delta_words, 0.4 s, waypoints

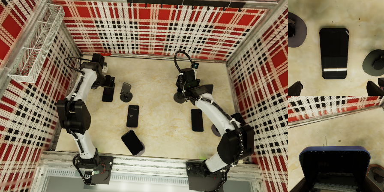R 262 733 451, 25 64 73, 95 0 -33, 72. L -235 802 449, 2 98 18, 100 -1 -7, 93. Camera 915, 1 91 42, 100 -1 0

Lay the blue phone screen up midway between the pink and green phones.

R left 70 down 75 near 105 tipnear 27 ccw 9 tipleft 5 close 26 L open 1
